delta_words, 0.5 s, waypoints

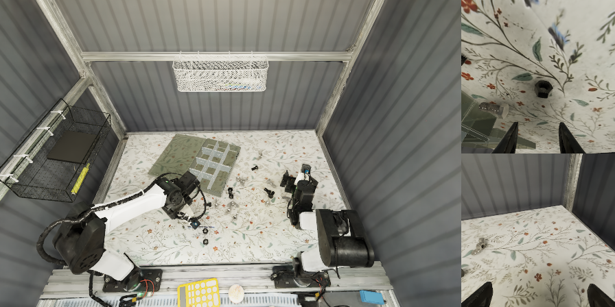R 293 763 501, 22 26 94, 97 4 -23, 94. L -218 808 368, -14 96 24, -69 8 -72, 42. Camera 874, 0 77 63, 100 1 0

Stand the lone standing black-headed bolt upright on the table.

L right 6 down 4 near 9 tipnear 3 cw 6 tipleft 4 close 1
